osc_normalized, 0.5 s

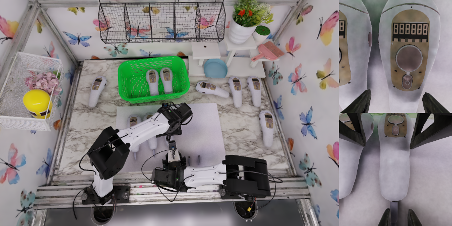R 174 4 34, 81 6 -58, 9 -100 3, 20. L 271 28 67, 22 6 -97, 10 -99 -4, 69. Camera -39 40 894, 44 -3 -90, -3 -100 2

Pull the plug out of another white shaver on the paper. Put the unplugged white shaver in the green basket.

[-0.001, 0.003, -0.024, 0.004, -0.001, 0.003, 0.57, -0.001, 0.002, -0.134, 0.007, -0.002, -0.005, -0.29]
